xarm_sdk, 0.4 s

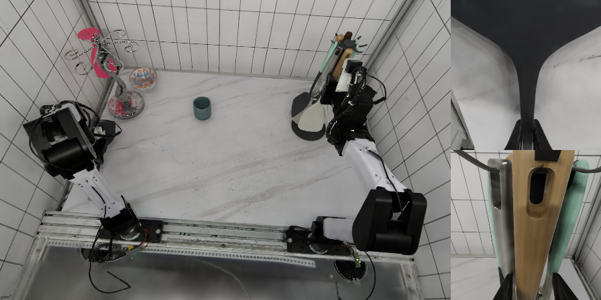R 433 -312 309, 100 -2 -6, -2 -100 3, 36. L 232 475 23, -13 -2 -99, 11 -99 1, 10. Camera -190 8 867, 51 1 -86, 6 -100 3
right.set_servo_cartesian([432.5, -311.5, 308.7, 149.5, -86.3, 29.2])
right.set_gripper_position(334)
left.set_servo_cartesian([232.1, 475.4, 23.1, 179.4, 7.3, 6.0])
left.set_gripper_position(93)

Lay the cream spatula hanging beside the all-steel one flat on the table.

right.set_servo_cartesian([436.7, -318.3, 321.1, 129.7, -88.4, 61.4])
right.set_gripper_position(214)
left.set_servo_cartesian([231.3, 474.6, 17.4, 179.5, 7.2, 6.1])
left.set_gripper_position(290)
